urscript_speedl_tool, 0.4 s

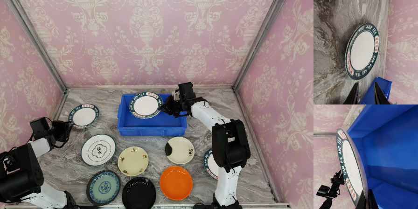R 17 734 571, -73 60 34, 56 80 -21, 6. L -459 797 513, 13 57 81, 11 -82 56, 25. Camera 887, 0 78 63, 100 1 0

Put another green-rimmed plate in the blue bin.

speedl(in_tool([-0.003, 0.057, 0.103, -0.19, -0.14, -0.08]), a=5) # right
rq_move(255) # right
speedl(in_tool([-0.007, -0.067, 0.047, 0.03, 0.08, -0.08]), a=5) # left
rq_move(190) # left
